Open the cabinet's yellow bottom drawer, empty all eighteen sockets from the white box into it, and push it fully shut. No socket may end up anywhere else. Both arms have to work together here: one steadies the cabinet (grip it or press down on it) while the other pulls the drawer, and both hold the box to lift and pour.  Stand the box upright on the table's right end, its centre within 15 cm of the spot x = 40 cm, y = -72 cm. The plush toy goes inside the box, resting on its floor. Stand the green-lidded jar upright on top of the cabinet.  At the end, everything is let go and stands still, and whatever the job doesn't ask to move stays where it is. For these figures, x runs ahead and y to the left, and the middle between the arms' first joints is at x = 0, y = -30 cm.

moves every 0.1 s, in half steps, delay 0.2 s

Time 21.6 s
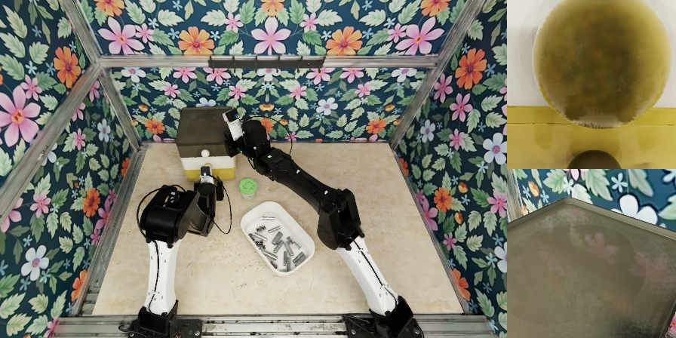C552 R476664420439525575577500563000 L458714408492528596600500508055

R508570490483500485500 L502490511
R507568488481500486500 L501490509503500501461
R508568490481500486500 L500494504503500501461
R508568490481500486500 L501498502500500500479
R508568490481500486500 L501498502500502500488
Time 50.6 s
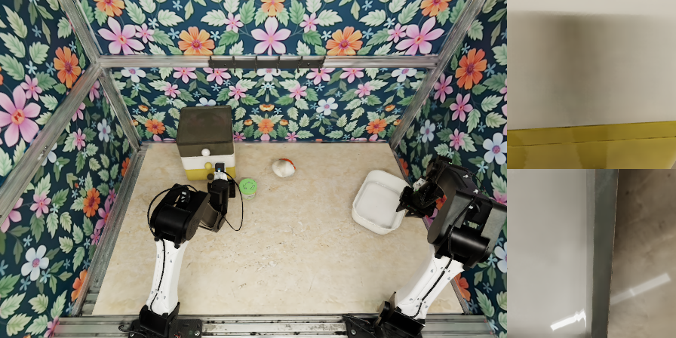C552 R631709366490599510582514445032 L471713412498527596600501502000

R501496502
hold
hold
hold
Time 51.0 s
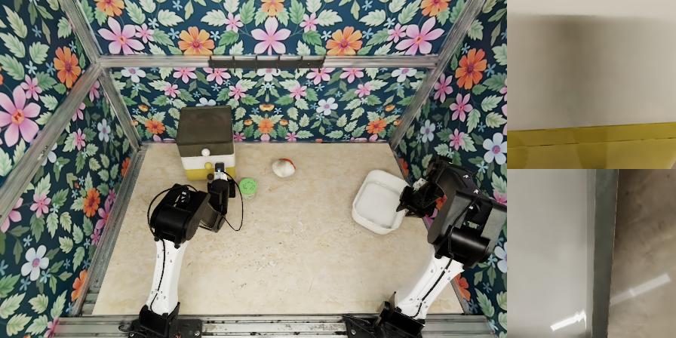C552 R631708366491599510582514445032 L471713412498527596600501502000

hold
R500496496498500501500 L501494490
R497490492496500500500 L500488481500498500500
R497476488 L501478454498498501500
R499462487495500503500 L504466436497498499500
R500442488 L508456409489504498500
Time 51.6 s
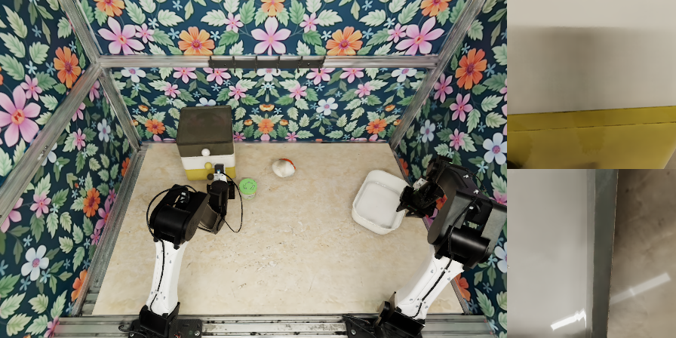C552 R631708365490599509582513445032 L471713408498529596600501502000

R501430490 L508452395481508496500
R487420499501490502500 L510454384470510498526
R472416509505480504500 L517462379463514498526
R443418530517456504500 L542478385456520502540
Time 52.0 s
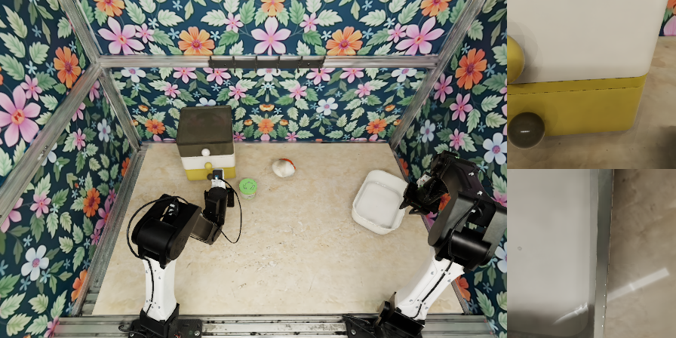C552 R631699365490599509582513445032 L472701392502532595600499498008

R417424544528434506500 L561496389452522507540
R393438555535418506510 L584542431455522512540
R390450562539414505510 L597574473462520515532
R393466562541414504515 L576594515473512513518
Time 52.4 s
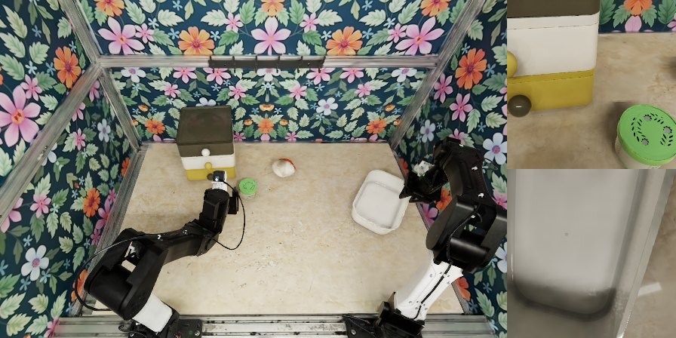C552 R622687370487598517593518469036 L482690377514542590599496487069

R396476568543416503510 L553598534482506509507
R395486570545416504514 L525578531488500508500
R392496568544416505509 L516550528495500503500
R389504567544414505513 L511518524
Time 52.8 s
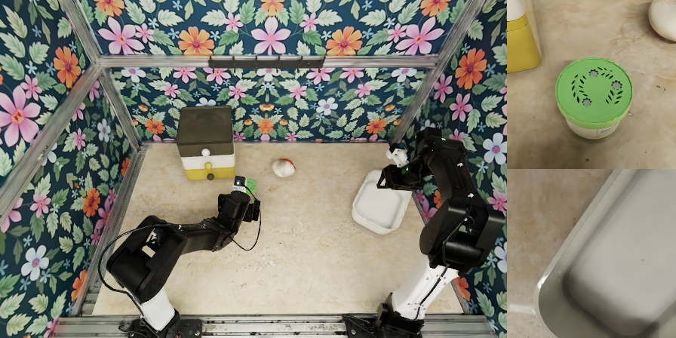C552 R606683378477594526597521512055 L492706378515555582598501481087

R388508570545414504509 L509504521
R387522571545414507513 L507504515
R388536573542416506509 L506506513
R387548576540416507514 L503510512
